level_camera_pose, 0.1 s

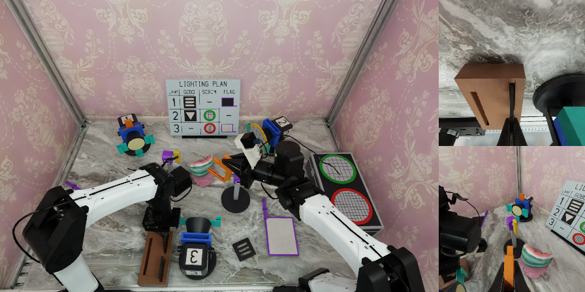R 28 607 441, -86 21 46, 48 10 87, 8. L -160 801 301, -2 97 -24, 100 1 -3, 3. Camera 879, 1 77 63, 100 -1 0
R507652360414521546548510587008 L460700325498597476600501497003

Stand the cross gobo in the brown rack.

R507652360414521546548510587000 L460700325499599489600500495000
